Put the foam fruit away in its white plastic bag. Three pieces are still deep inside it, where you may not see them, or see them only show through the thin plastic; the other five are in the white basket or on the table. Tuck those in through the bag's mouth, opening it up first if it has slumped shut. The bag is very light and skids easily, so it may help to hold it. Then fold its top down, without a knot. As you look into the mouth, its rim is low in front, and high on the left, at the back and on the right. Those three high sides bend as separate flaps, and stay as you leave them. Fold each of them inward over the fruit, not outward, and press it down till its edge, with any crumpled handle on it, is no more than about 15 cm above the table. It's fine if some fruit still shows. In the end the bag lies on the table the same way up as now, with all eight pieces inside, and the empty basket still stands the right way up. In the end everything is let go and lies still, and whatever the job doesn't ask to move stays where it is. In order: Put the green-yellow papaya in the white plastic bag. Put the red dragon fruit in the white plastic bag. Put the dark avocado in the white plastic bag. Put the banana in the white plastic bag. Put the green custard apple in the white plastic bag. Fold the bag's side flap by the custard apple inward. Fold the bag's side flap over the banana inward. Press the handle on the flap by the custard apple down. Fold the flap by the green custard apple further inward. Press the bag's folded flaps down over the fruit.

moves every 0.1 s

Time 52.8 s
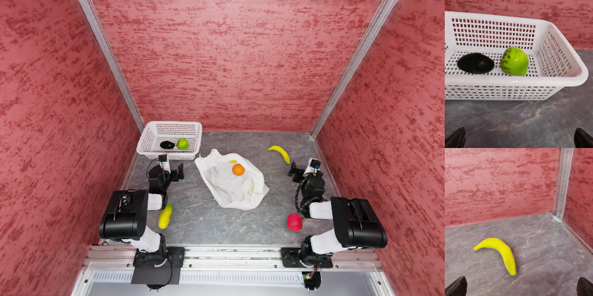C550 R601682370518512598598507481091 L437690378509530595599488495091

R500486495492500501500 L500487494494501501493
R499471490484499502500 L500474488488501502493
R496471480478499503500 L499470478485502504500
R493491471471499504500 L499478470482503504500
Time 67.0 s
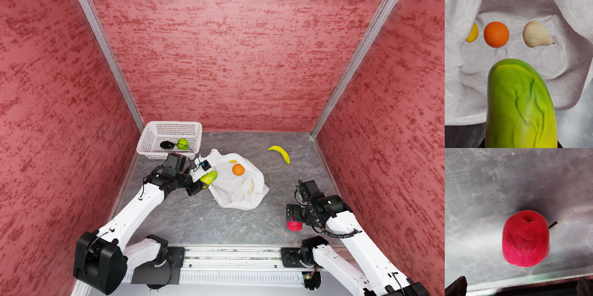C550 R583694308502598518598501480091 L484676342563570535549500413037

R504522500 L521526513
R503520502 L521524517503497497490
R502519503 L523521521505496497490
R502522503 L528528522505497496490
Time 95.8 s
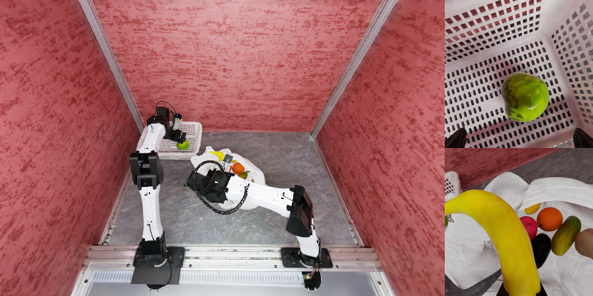C550 R499666349516556581592521467016 L436690423515586549594502467090

R509489501504502495490 L499507493495500499500
R509488501504502495490 L500505493496500499500
R509489501504501495490 L500506493496500499500
R509489501504501495490 L500506493496500499500
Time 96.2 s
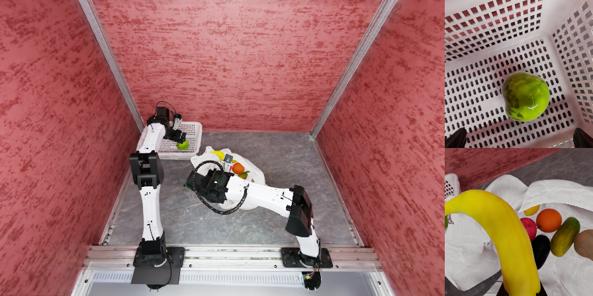C550 R499665349517555582592521467016 L436690422515587548595502467090

R507491501503501496490 L500506493496500499500
R505492500502501497490 L500505495497500499500
R503494500 L500503497
R502498500 L500502499
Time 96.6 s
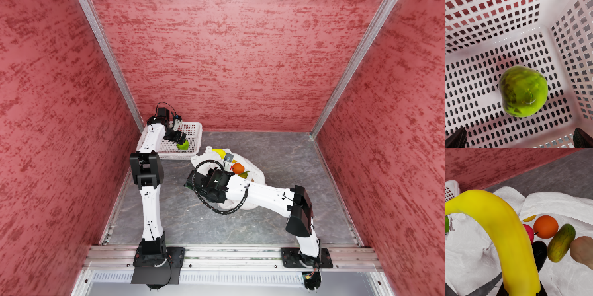C550 R501663349519553583592520467016 L436691421515588545595501467090

hold
R500502500
R500502500
R500502500
R500502500
R500502500
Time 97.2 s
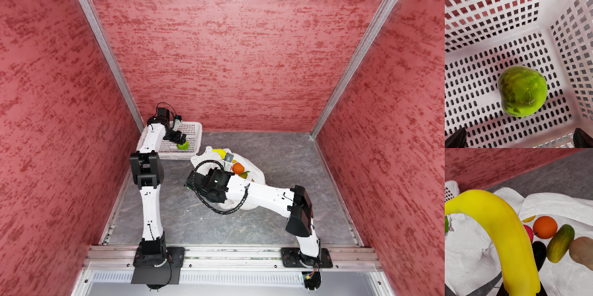C550 R501663349519552583592519466016 L436691421515588545594500467090

R500502500
R500502500
R500502500
R500502500
R500502500
R500502500
R500502500
R500502500
R500502499
R500502500
R501517498500502499490 L502512506
R501531496501505499490 L505525511
R501535495501505499490 L505530512
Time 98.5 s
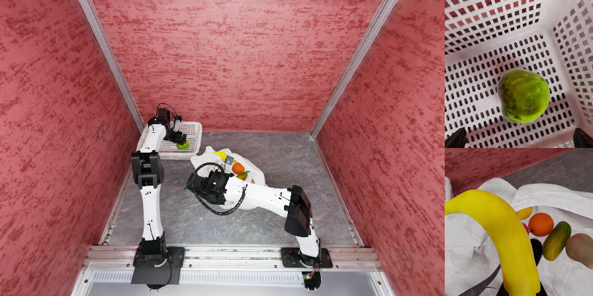C550 R502669349523553582592516464016 L436695423516588545595500467090

R500537497503506500490 L505533512
R502535499505508501490 L507531511
R501525501505507502490 L506524509
R504528505505507501490 L506525509
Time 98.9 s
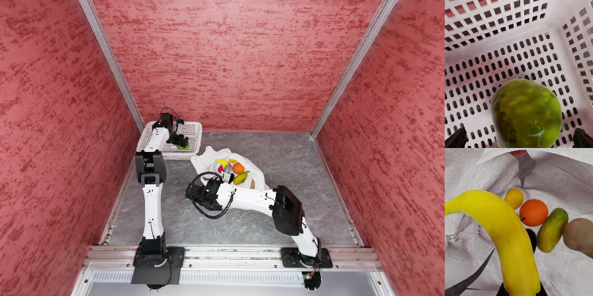C550 R503682348529553580590515458016 L438704426516588545595499467090

R507529508505506501490 L505526509
R507522509505504501490 L504521507
R510523516505503501490 L504522508
R512523523505503502490 L505520511
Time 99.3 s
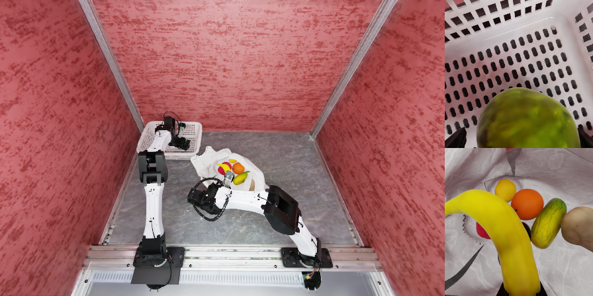C550 R505692349532551580588515455016 L438712428517588544595499467090

R511516522504502502490 L504514510
R511514526504501501490 L503508507
R509514528504500501490 L502501503
R511513530503499500490 L501497503502500501460
